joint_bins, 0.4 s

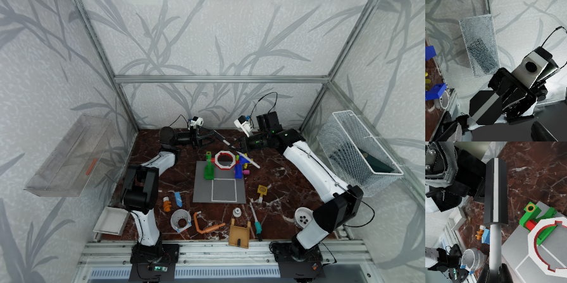R joints 25 96 99 -48 -40 11, 346 -25 310, 22 81 -55, 58 -56 -60, 10. L joints -10 109 72 64 78 -109, 396 60 317, 0 -100 8, -13 8 99, 61. Camera -111 61 894, 64 -1 -77, -1 -100 0

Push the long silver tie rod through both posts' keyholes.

128 128 128 128 128 128 0 121 126 132 103 122 145 169
